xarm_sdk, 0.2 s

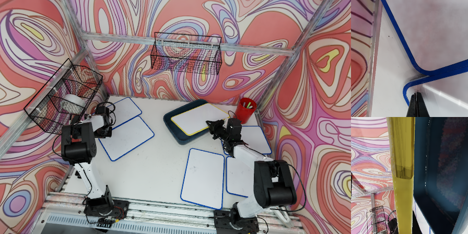R 437 -165 166, 76 56 -34, -30 -16 -94, 6. L 372 467 23, 10 42 -90, 26 -89 -38, 0. Camera -116 -9 881, 63 3 -78, 8 -100 3
right.set_servo_cartesian([437.0, -165.0, 166.0, -109.6, 2.3, -54.7])
right.set_gripper_position(49)
left.set_servo_cartesian([371.6, 466.6, 22.5, -156.9, -11.6, 11.6])
left.set_gripper_position(0)

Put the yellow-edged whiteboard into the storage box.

right.set_servo_cartesian([442.1, -163.4, 194.6, -104.4, 0.9, -53.5])
right.set_gripper_position(0)
left.set_servo_cartesian([376.7, 494.1, 31.8, -150.9, -15.0, 13.4])
